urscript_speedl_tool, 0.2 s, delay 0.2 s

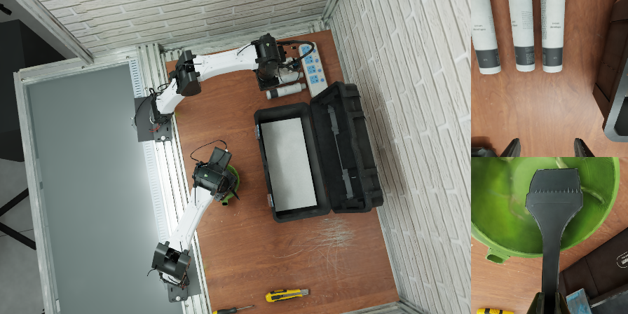R -28 1201 49, 32 94 -10, 63 -13 76, 11. L 100 1163 426, 5 100 1, 25 0 -97, 46. Camera 1332, -1 99 13, 100 1 0

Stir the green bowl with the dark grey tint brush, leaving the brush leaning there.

speedl(in_tool([0.001, -0.016, 0.035, 0.14, 0.49, 0.21]), a=5) # right
rq_move(255) # right
speedl(in_tool([0.000, 0.000, 0.000, 0.00, 0.00, 0.00]), a=5) # left
rq_move(131) # left
